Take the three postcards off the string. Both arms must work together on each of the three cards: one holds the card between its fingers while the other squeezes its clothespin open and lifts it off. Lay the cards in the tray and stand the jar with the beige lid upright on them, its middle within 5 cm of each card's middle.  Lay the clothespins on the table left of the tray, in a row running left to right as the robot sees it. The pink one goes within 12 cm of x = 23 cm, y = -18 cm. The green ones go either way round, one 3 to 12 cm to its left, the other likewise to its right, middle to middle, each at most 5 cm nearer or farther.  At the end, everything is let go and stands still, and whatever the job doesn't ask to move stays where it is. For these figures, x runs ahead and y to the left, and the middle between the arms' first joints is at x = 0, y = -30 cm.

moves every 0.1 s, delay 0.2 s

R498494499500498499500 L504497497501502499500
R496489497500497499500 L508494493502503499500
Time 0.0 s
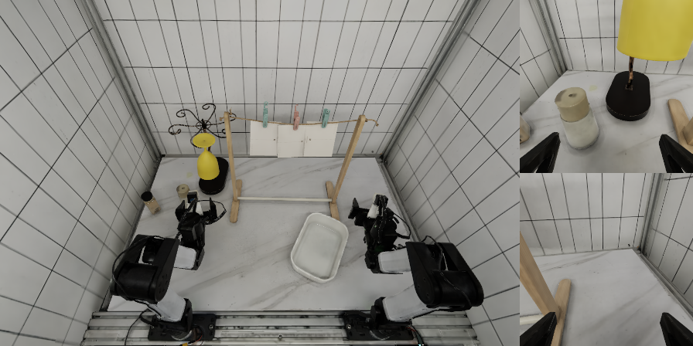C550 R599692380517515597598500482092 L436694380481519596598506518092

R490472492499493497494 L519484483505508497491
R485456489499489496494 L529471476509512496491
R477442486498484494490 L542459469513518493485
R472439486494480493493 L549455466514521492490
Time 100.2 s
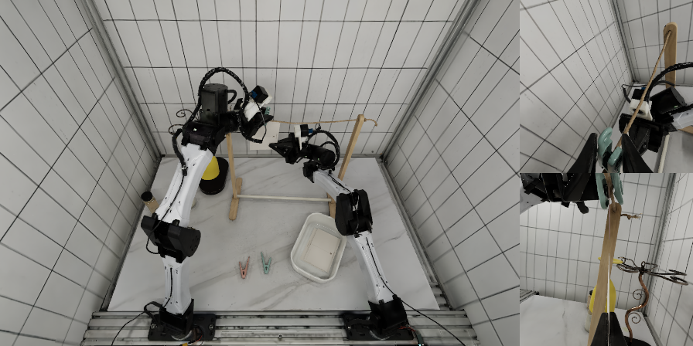C550 R505647408405469490494487599001 L504611405580521556547536419021

R499513503 L496471489503498494500
R500515503 L495463485504498494500
R500515503 L494456480505498494500
R500514502 L493449476506498493500
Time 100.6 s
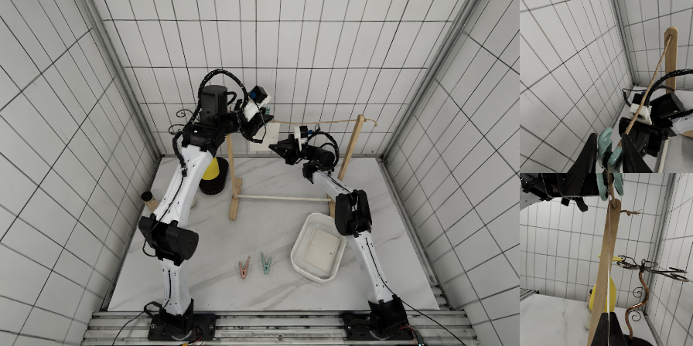C550 R505650409405470490493488599001 L504611405580519556549533419021

R500511502 L493453471505498494500
R501508502 L494461468503499495500
R501506501 L494466468503499496500
R501503501 L495473474502499497500
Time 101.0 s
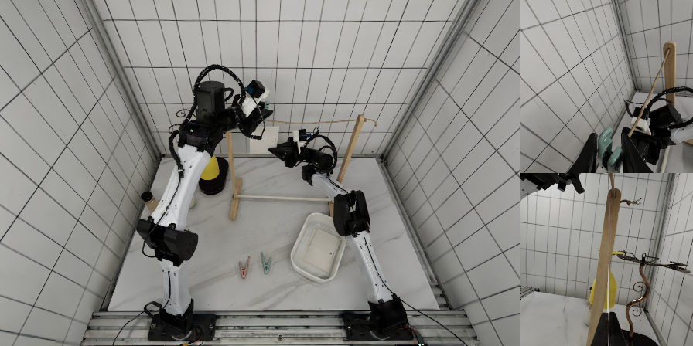C550 R505654409405470490493488599001 L503603402581514558551534421021

L496479479
L497483482
L496485481
L496482479
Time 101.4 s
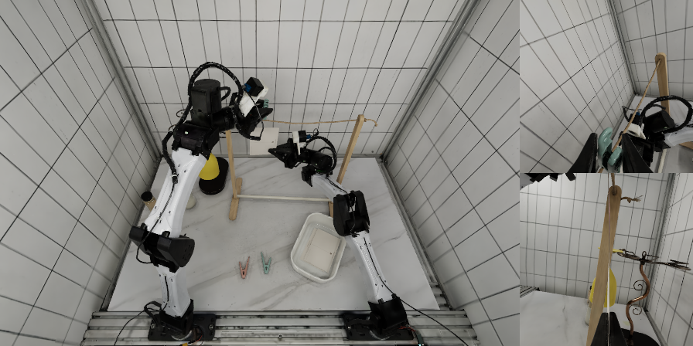C550 R505655409405470490493488599001 L503600397581513558551535421021

L495479477
L495477477502499498500
L495480481
L496483485
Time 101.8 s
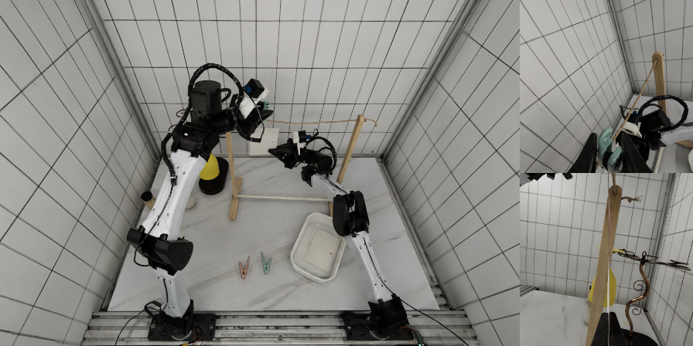C550 R505655409405470490493487599001 L503599395581513558551535421021

L496484487
L496484487
L496483487
L496483487
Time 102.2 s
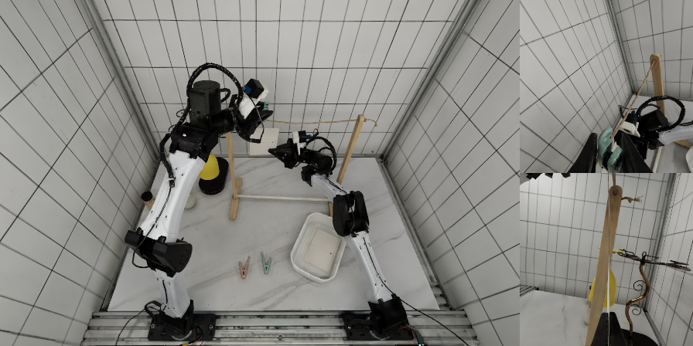C550 R505655409405470490493487599001 L503599394581513558551534421021

L496484488
L497485490
L498490494
L500496498
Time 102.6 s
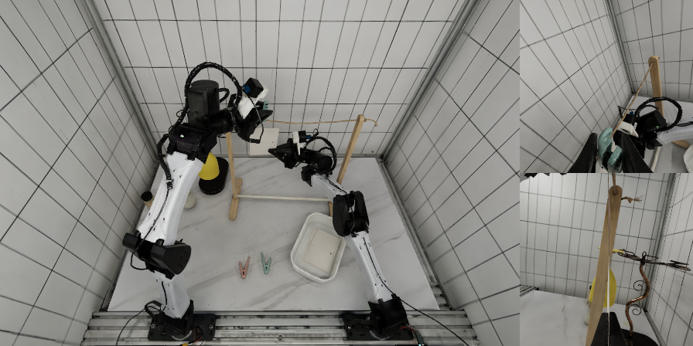C550 R505655409405470489493487599001 L502596391580512558552534422021

L500501502
L501502503
L501502503
L501502503
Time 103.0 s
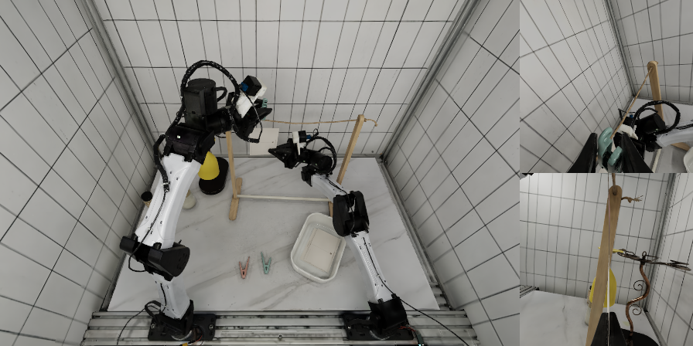C550 R505655409405470489493487599001 L502594390580511559552535422021

L501504503
L501505504
L501505504
L501505503
L501505503
R499501496500501500500 L501505500
R499502493500502500500 L501505497
R497503482500506501500 L500505488
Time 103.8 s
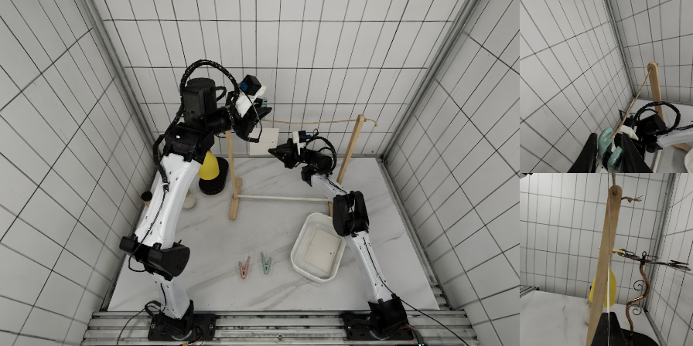C550 R505656409405470490493487599001 L502594390580510559552535422021

R497490469504509502500 L499501478
R496474454509512503500 L495493463502499499500
R495464446514515505500 L492484454504499498500
R499470445509518504500 L485493450501496500500
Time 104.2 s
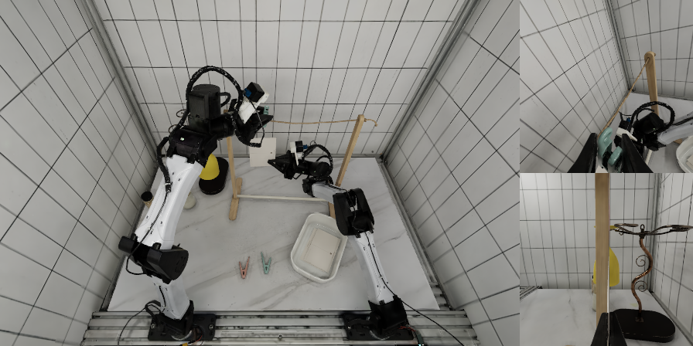C550 R505668406403474498497502600001 L503601389580516558551531420021

R505481449502521502500 L480506453496493502500
R515489455491525500500 L472534457486487506500
R522492460482528498500 L465556460478483509500
R529493463473531497500 L460572460472480511500
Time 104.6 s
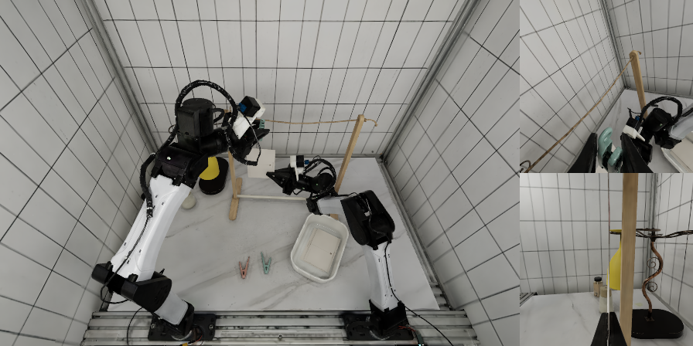C550 R504666386404476516514508599001 L498602372577520560554529421021

R532496465467532496500 L457577460469478512500
R535502466462532496500 L456578458468478513500
R537512467458533495500 L455579457468478513500
R540523466453533494500 L455581457468477514500
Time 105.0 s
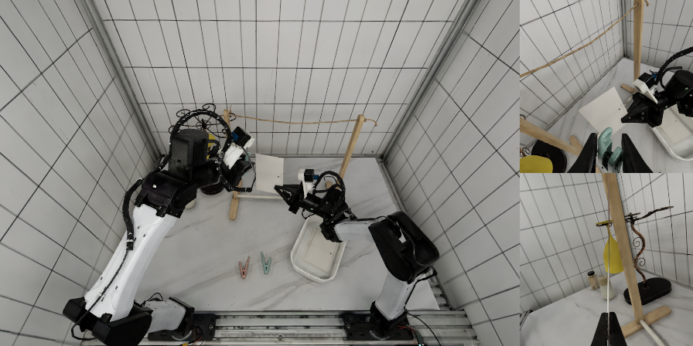C550 R512664372412490547541535584001 L487624359562546564566513426021

R542534464449533493500 L456582456467477514500
R545544461447533492500 L459581456467477514500
R548552457445533491500 L460581457467477514500
R551555453445533491500 L464580459466476515500
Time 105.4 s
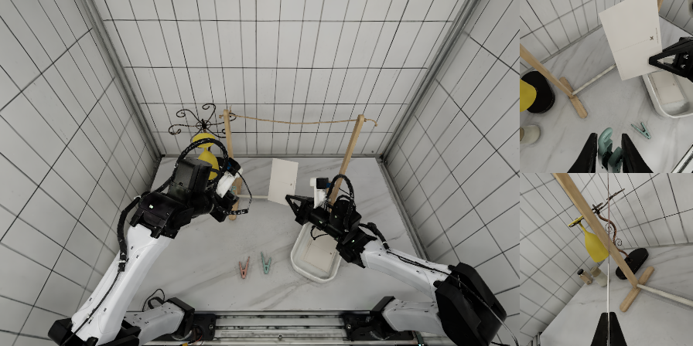C550 R521663359429518568562562548001 L476648347541573555579501439021

R554550449448533492500 L467579460466476515500
R553547448453531493500 L475578464466476515500
R551545449458528493500 L481580468465475515500
R541534459468522495500 L487573473467476515500
